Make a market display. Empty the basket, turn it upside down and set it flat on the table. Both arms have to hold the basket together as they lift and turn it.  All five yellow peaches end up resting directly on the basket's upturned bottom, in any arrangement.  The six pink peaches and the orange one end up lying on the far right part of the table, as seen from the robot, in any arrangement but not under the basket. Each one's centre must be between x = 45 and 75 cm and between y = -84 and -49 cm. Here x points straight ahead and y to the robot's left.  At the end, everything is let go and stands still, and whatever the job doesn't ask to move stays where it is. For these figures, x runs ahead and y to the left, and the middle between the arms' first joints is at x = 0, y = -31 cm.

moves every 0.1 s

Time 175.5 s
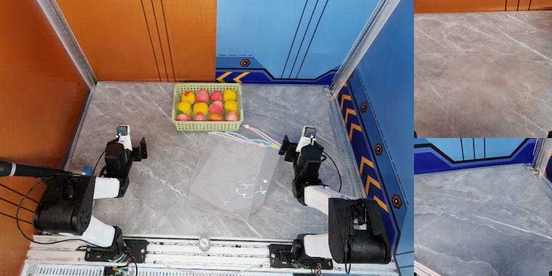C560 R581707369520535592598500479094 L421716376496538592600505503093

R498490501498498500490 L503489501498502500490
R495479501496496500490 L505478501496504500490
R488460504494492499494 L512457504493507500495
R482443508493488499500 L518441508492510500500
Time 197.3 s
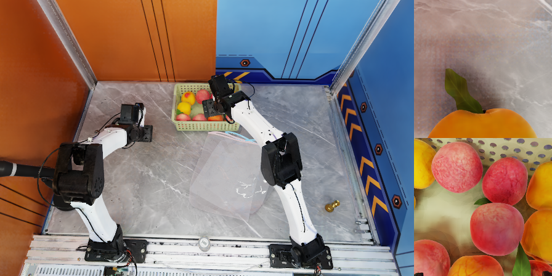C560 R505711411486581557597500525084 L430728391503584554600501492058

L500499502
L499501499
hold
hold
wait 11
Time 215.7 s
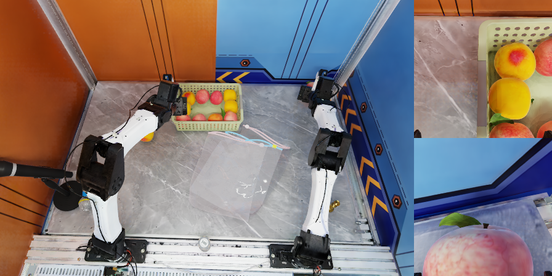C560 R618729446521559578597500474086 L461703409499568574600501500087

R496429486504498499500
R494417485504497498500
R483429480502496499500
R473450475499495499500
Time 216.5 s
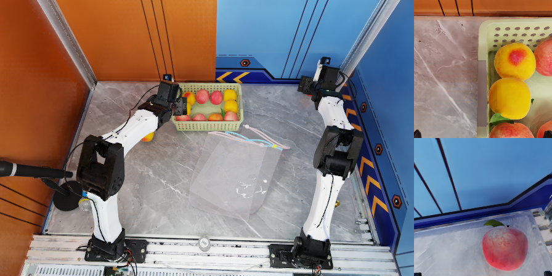C560 R607707437516558580598500480086 L461703409499568574600501500087

R457490476497497499500
R466481484
R466476485502498499500
R467477485502499499500
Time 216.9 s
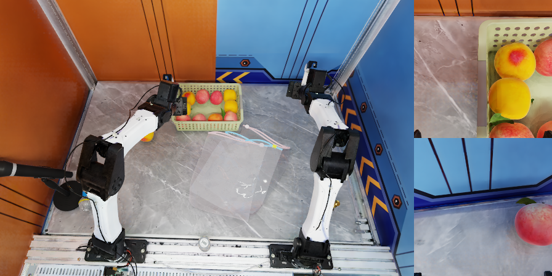C560 R595707433512561578599500484086 L461703409499568574600501500087

R462482480501499499500
R469483484
R467482484501499499500
R467482483501499499500
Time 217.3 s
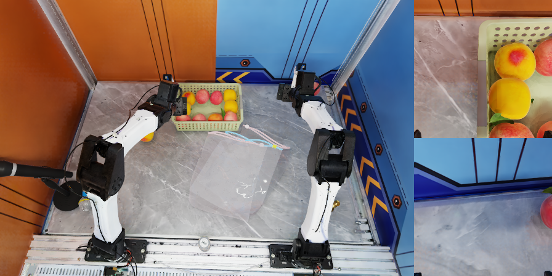C560 R583707429510562578599500488086 L461703409499568574600501500087

R464484479
R471483483
R468483483501499499500
R468484482
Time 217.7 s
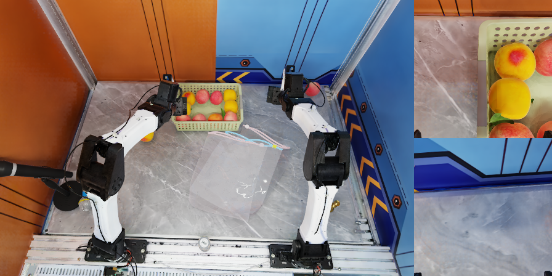C560 R573706425507563577600500490086 L461703409499568574600501500087

R464486478500499499500
R472486482
R470486482500500499500
R470488480499500499500
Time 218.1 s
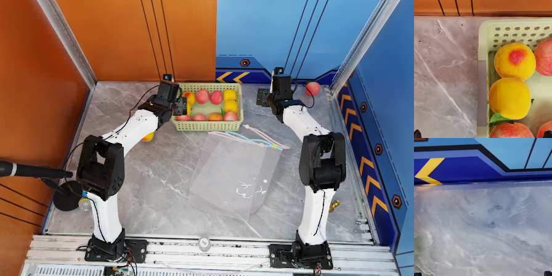C560 R561705422505563577600500494086 L461703409499568574600501500087

R465490475
R472490478498500499500
R471491477498500499500
R472491477498500499500
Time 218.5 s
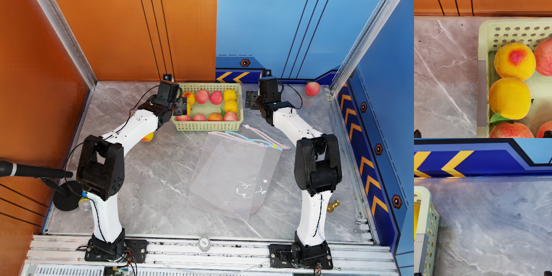C560 R549704418502564577600500497086 L461703409499568574600501500087

R470492475497500498500
R476492477497500498500
R477492478
R484492480
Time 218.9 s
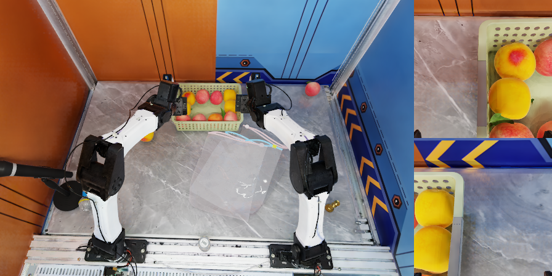C560 R539705414500566575600500499086 L461703409499568574600501500087

R487491482499502498500
R489490483499501498500
R490490484
R493490485
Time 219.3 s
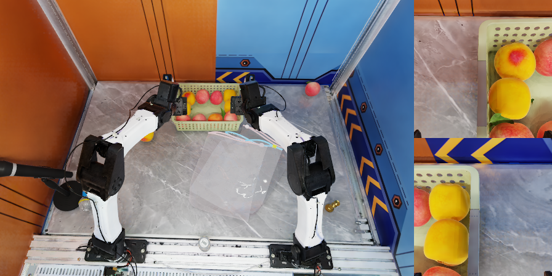C560 R534705412500566575600500500086 L461703409499568574600501500087

R495490486
R495489487499501499500
R495489487
R495488487
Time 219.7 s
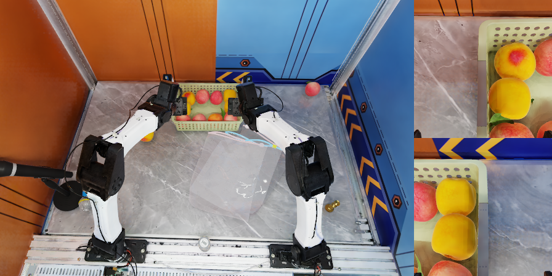C560 R532706410500567574600501500086 L461703409499568574600501500087

R496487488
R498487490
R501486491
R503486492
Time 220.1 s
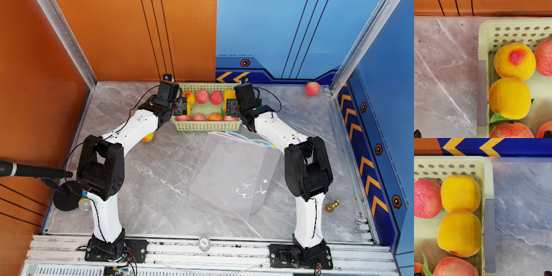C560 R530706410499568574600501500086 L461703409499568574600501500087

R503486492
R503486492
R502488493
R501494495
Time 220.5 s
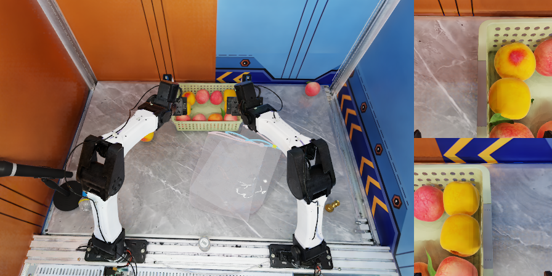C560 R531701409500566575600500499086 L461703409499568574600501500087

R501503496
R501508497
R501508498
R500505500
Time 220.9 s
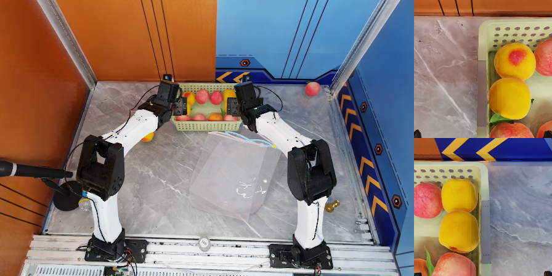C560 R531702408501567574600499499086 L461703409499568574600501500087

R500503501
R499503501
R499503501
R500503501
R500503501
R500503501
R500503501
R499503501
R499502501
R500502501
R500502501
R500502501
R500502501
R499502501
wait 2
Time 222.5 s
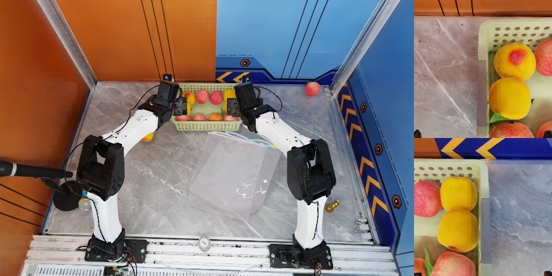C560 R531703408501567574600499499086 L461703409499568574600501500087

hold
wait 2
R500498500500500500495 L500500500500500500495
R500498500500500500495 L500500500500500500495
R500504507500500500492 L500506507500500500492
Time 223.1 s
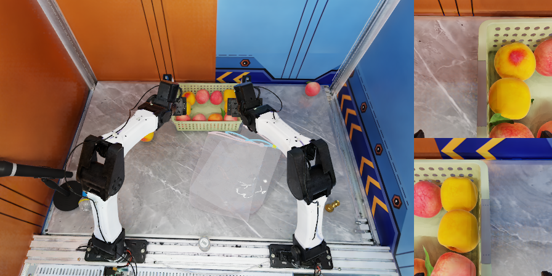C560 R531703408501567574600499499082 L461703410499568574600501500081

R500510515500500500492 L499512514500500500492
R500517523500500500492 L500518523501500500492
R500518527501499500492 L500521527501500500492
R502509522502500500492 L498513522502500500492
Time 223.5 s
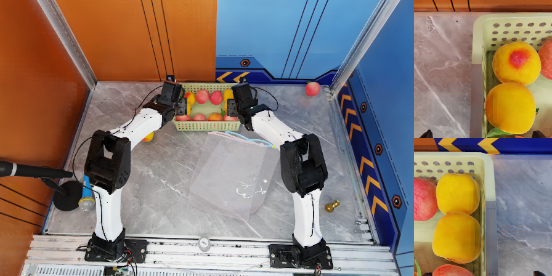C560 R530711413501569572600499499070 L462710414499569572600501500069

R503504520503500500492 L497508519502500499492
R501501518503499501492 L498505517503501499492
R500498516503499501492 L500502516503501499492
R501502514502499500492 L499506514503501500492
